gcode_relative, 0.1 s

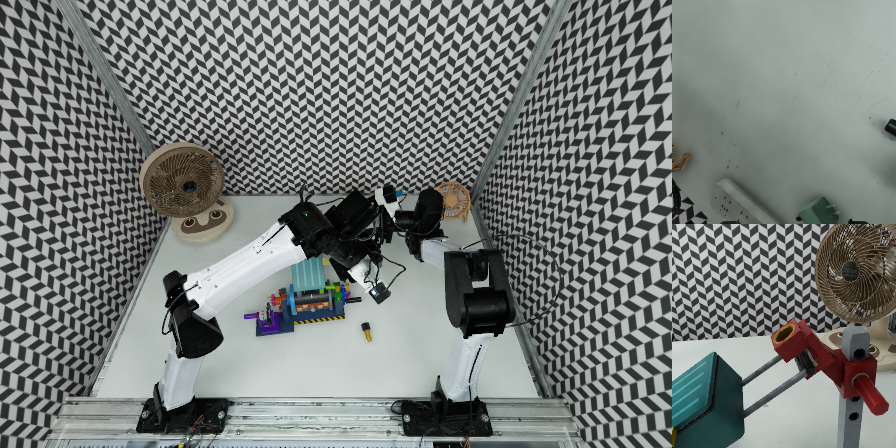R 407 -104 254, 4 100 0, 100 -4 -1, 92. L 259 -131 260, 15 -51 -85, -42 75 -52, 39. Camera -114 -60 871, 64 1 -77, 1 -100 -1

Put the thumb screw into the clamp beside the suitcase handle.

T1 G91 G1 X0.0 Y0.0 Z0.0 A0.0 B0.0 C0.0 S92.6
T2 G91 G1 X-5.0 Y-4.0 Z-13.0 A2.9 B-0.3 C-1.8 S38.0
